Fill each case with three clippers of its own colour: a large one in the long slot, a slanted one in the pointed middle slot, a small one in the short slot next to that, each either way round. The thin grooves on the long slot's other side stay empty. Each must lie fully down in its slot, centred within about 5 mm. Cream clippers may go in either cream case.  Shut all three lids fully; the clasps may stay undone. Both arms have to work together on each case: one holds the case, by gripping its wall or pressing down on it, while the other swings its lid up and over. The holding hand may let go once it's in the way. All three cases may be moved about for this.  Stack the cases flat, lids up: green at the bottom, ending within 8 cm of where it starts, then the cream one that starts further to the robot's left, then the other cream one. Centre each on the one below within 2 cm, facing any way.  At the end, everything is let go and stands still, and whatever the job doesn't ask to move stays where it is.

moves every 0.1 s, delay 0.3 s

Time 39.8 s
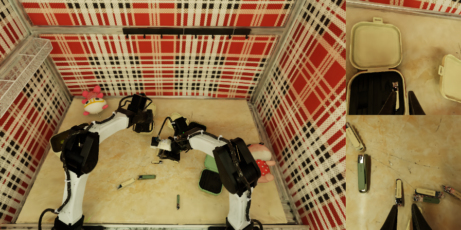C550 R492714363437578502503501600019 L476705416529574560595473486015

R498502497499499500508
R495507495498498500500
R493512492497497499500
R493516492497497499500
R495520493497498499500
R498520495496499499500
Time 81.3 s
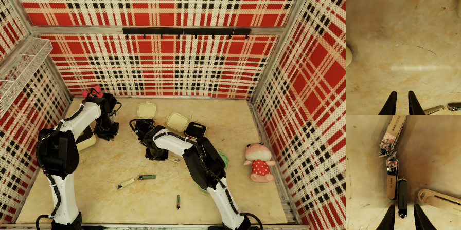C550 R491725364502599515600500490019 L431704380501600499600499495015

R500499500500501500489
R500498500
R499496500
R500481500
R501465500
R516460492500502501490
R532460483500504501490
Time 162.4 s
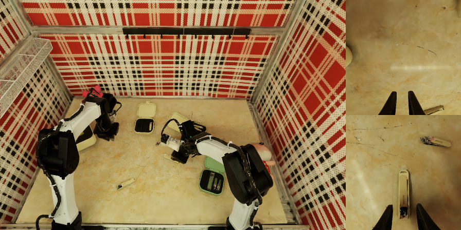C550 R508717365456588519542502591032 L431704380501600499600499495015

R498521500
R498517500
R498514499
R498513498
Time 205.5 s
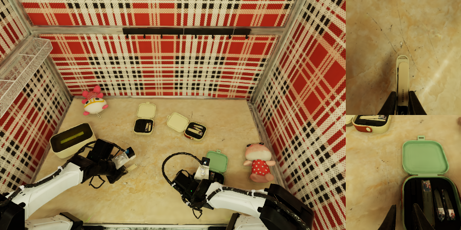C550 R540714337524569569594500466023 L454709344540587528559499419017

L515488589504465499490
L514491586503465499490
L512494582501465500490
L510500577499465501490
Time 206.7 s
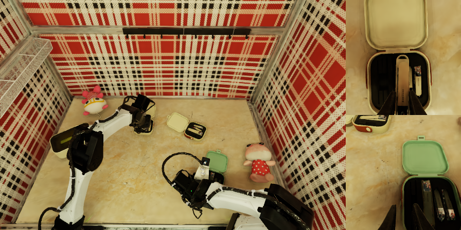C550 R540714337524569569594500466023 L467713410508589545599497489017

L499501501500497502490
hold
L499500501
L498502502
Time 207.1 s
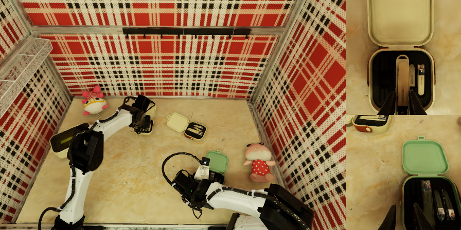C550 R540714337524569569594500466023 L466713410506590544600498491017

L497503502500498501490
L496506502
L496508502
L496507502
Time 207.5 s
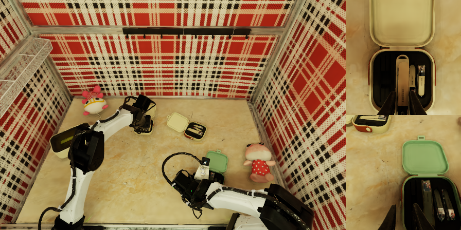C550 R540714337524569569594500466023 L466713410504589545600499493017

L497506502500498500490
L497505501
L497505501
L497505502
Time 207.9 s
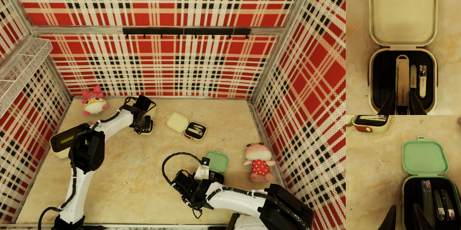C550 R540714337524569569594500466023 L466714410504590544600499493017

L498505502
L498505501
L499504500
L499503499
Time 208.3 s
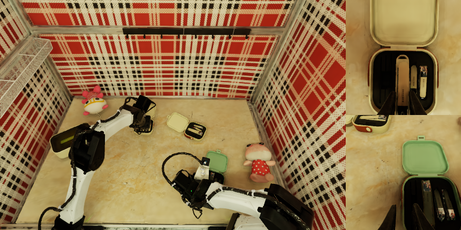C550 R540714337524569569594500466023 L466715410503590544600499494017

L499502499
L499502499
hold
hold
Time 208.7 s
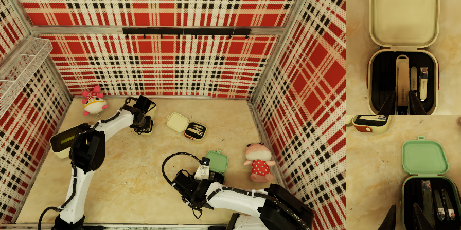C550 R540714337524569569594500466023 L466715410503589545600499494017

hold
hold
hold
L499500500
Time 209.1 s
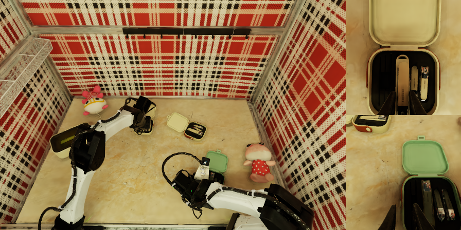C550 R540714337524569569594500466023 L466716410503590544600499494017

L498501500500501500490
L497502500
L496502500500503500490
L497500501
L498498502
L500495502
L501494502
L501495501
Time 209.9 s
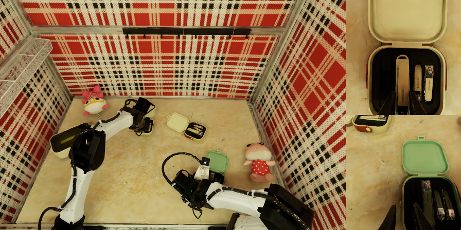C550 R540714337524569569594500466023 L465718409503590544600500494017

L501495501
L501495501
L501495501
L501495501
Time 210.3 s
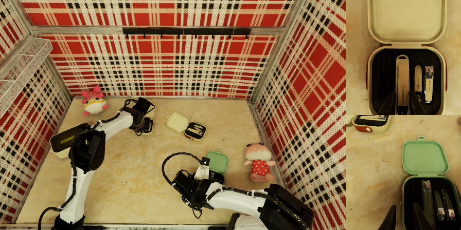C550 R540714337524569569594500466023 L465718410503590544600500493017

L501495501
L501495501
L501495501
L500495501
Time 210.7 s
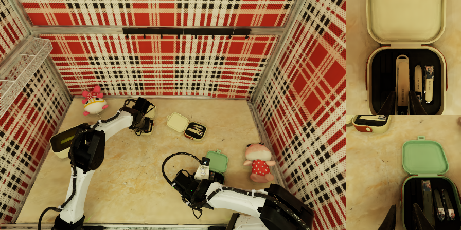C550 R540714337524569569594500466023 L465718410504590543600500492017

L500495501
L500495501
L500495501
L500495501
L500495501
L500495501
L500496500
L500498500
hold
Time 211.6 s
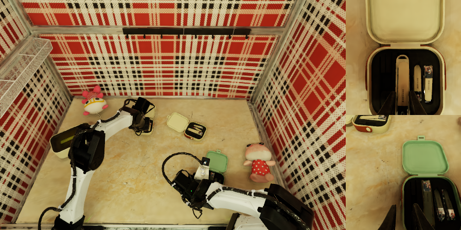C550 R540714337524569569594500466023 L465718410504590544600499492017

hold
hold
hold
hold
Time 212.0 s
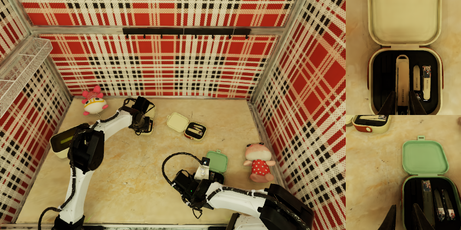C550 R540714337524569569594500466023 L465716410505589544600499492017

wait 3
L500502500
L500503500
L500505500
L500507500
L500509500
L500510500
L500509500
L499510500
L499509500
L500508500
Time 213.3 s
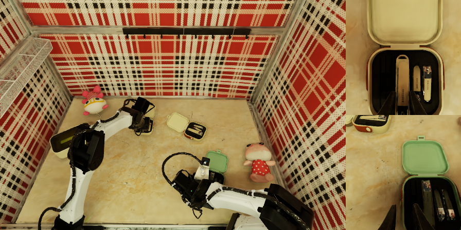C550 R540714337524569569594500466023 L465717410505589545600499492017

L500507500
L499507500
L499507500
L499507499
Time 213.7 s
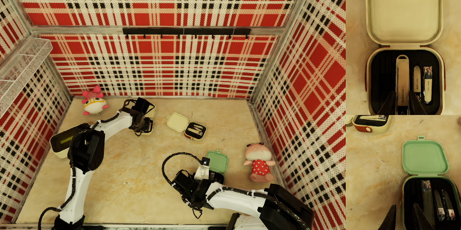C550 R540714337524569569594500466023 L465718410505589545600499492017

L499507499
L499507499
L499507499
L499507499
L499506499
L500503499
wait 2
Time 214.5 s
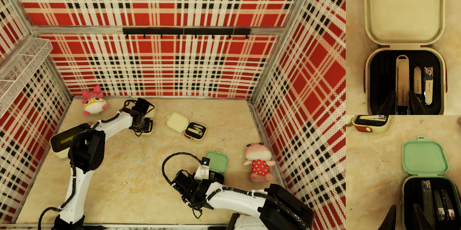C550 R540714337524569569594500466023 L465719410505589545600499492017

R499501500 L500500499500500500514
R499502500 L500499499500500500505
R498508500500501501500 L500492499
R498513499 L500484500
R498516499 L500478500
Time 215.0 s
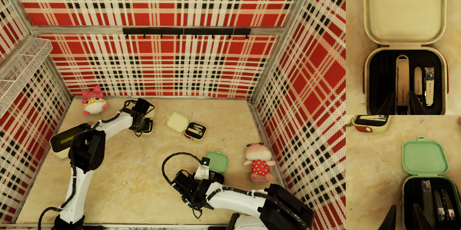C550 R540714337524569569594500466023 L465719410505589544600499492021

R500516499 L501472501
R499514500 L504463495499507499500
R498512500 L507456488497514498500
R498510500 L517460466492536495479
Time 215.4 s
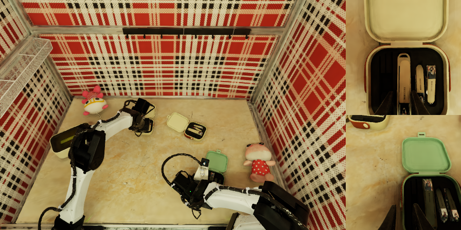C550 R540717337525569568594499466023 L465719410504590543600499492022

R498508500 L526461449490555491479
R499506499 L533465434494570484494
R499505499 L538474423497579479500
R500504498 L542480419504583472500
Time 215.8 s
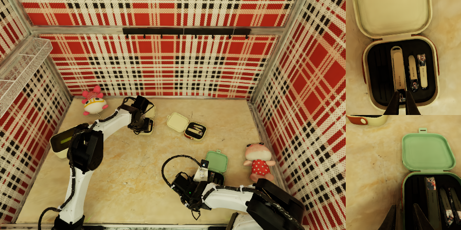C550 R540720337525569568594500466023 L466715405511593536597498475003

R500504498 L546479421512583464500
R501504498 L546475424521578457500
R501504498 L546469430527572450500
R501502499 L538465450526553455500
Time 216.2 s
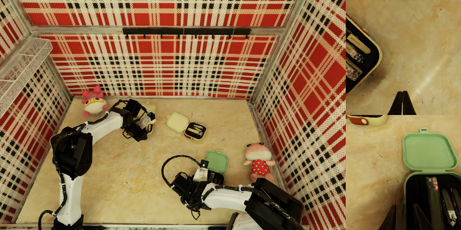C550 R539720337525568569594501465023 L473713384543590507556480420000

L531463468523538462500
L522464483517522473500
L517465491512514481500
L512469494508508487500
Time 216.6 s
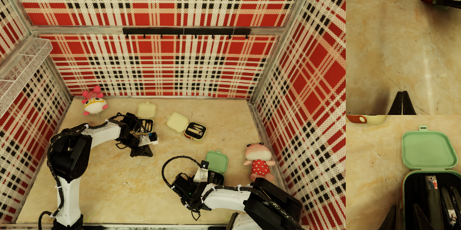C550 R540721337525569568594501465023 L481715364569570481491482402000

L509472494505506490500
L508474494503504491500
L507475493502503492500
L506479494501503493500
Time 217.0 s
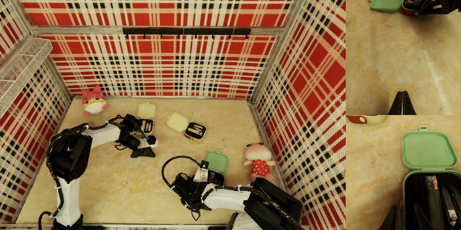C550 R540721337525569568594501465023 L484712363575562479477494403000

L504487495500502496500
L502497496
L501501498
L500502498
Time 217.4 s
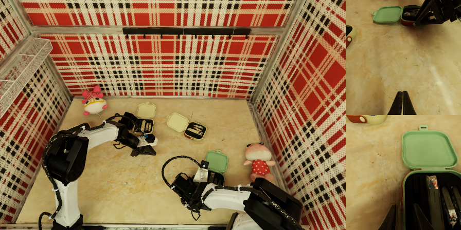C550 R539721337525569568594501465023 L486706362579558479475499403000

L500502499
L500502499
hold
L500502501
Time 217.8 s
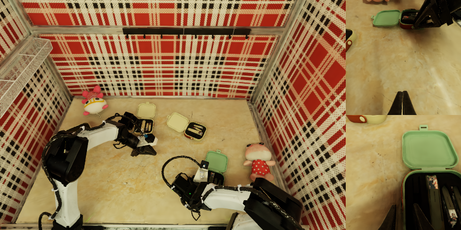C550 R539721337525569568594501465023 L486705361579557478474499403000

L500502501
L500502501
L500502502
L500502501
L500502501
L500502501
L500502502
L500501501
L500501502
L500501502
R500500500500500500478 L503506500
R500500500500500500478 L507511499
R500499500500500500493 L518527496
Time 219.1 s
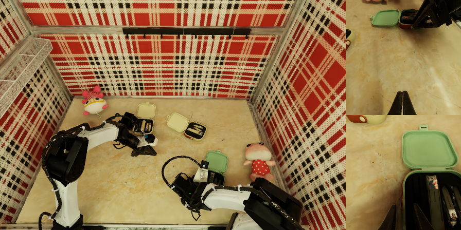C550 R539721337525569568594501465023 L486706361579557478474499404000

L527541493
R500486500 L525541492
R500473500 L518533496
R499460500501492500499 L508515504501497499500
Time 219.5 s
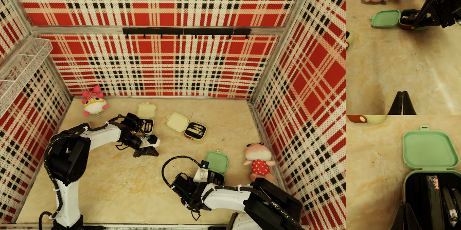C550 R539721337525569568594501465002 L490708360579557477472499404000

R498452500502485500499 L503506506502497499500
R499464497501473498499 L499505504
R500479495500463495499 L498506501
R501495493500456492499 L497507500
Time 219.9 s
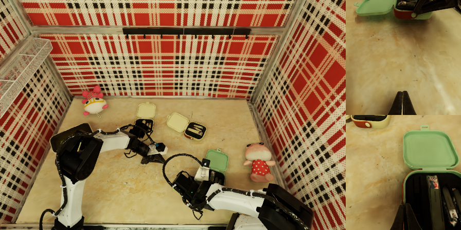C550 R539714336520570569595504469002 L497717357578557475471498404000

R497502493500451492499 L496507499
R488498495502447495499 L496506499
R481494495504444497499 L497504500
R476492494505441499499 L498502501
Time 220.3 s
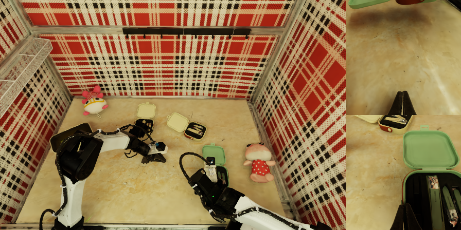C550 R542708334498570571600505498002 L497717358579557477472499404000

R474492490505438500499 L499501501
R473490487505436502499
R472486486507435504499
R472479489511435507499
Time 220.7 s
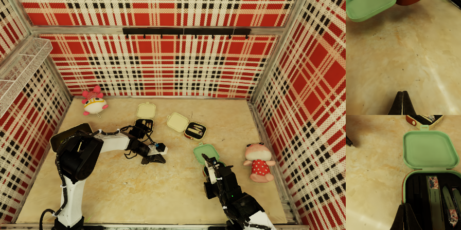C550 R545709333472572563593504537002 L496718358579557477473498404000

R474476493515437510499
R478480496516448510499
R482486497515459510499
R485488498514474509499
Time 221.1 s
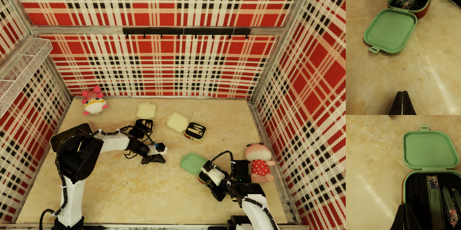C550 R543713329446577534563510577002 L496718358579557477473498404000

R488486502512484509499
R490485505510491508499
R491485506507495508499
R492486506505497508499
